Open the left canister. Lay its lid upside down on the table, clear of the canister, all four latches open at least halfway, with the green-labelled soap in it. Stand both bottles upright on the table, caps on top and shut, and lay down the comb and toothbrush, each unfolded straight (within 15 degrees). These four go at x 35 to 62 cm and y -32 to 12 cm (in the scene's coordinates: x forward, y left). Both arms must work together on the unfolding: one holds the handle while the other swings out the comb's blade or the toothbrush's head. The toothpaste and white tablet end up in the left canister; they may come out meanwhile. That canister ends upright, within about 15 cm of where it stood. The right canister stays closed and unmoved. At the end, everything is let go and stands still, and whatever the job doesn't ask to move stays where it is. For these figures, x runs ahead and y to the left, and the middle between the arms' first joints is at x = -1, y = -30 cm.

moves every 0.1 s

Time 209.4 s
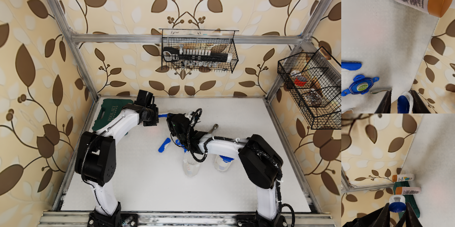C550 R501673395467534588523594473021 L486681399531579553495446584030

L501490493500504499500
L505476492503508498500
R496498499501497501490 L500462492509514494500
R492496497501494502490 L496449493515520490500
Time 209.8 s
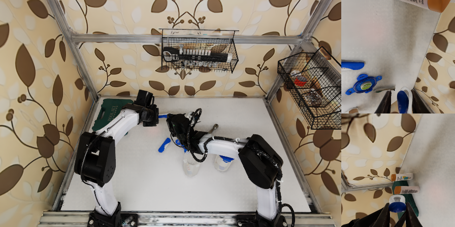C550 R500674395466535587524593472021 L487679397535578551501445583030

R488493496502488504490 L486450494519524487500
R486491495502482505490 L474460499522523487500
R491490497502477506490 L474472501522524487500
R497490497502474507490 L480477501523526487500
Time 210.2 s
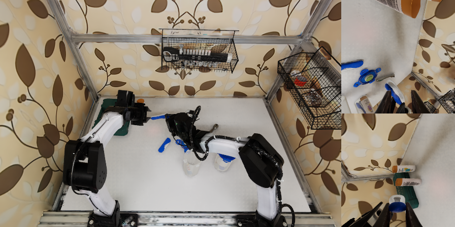C550 R498675395452534581525594475021 L477673396553566553508434575030

R499486496503472508490 L488472501525527486500
R497480494504470510490 L492469502526528486500
R494474492505469511490 L496469503526528486500
R493472490505468512490 L498474503525528486500
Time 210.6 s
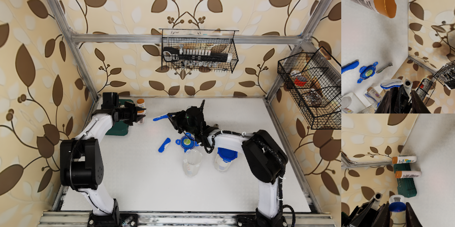C550 R500675397432532567524595479021 L472670397572549550513421559030

R494474489505468511490 L501475503525527486500
R494476490505468511490 L502471503527527485500
R494478491505468511490 L505467504528526485500
R493480493505468511490 L506466505529526485500
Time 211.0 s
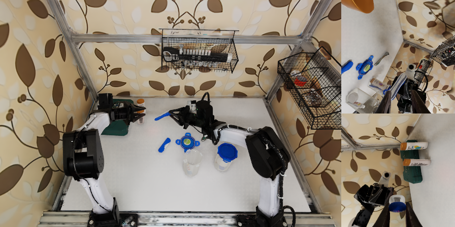C550 R501671396417525550519597485021 L472669398585534540514412545030

R494486493503468510490 L510468504528525486500
R496488492503468509490 L513470504528525486500
R497488492502468509490 L517468506529524486500
R499489491502468509490 L521466508529524487500
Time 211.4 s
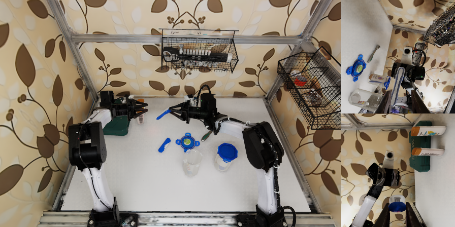C550 R501667398404514523512599492021 L475666402596514525508403521030

R500491491501468509490 L527472506525521489500
R502493491500468508490 L532479502521518491500
R502494494500471507490 L537487490513513493500
R503494498500473507490 L539492483507510495500
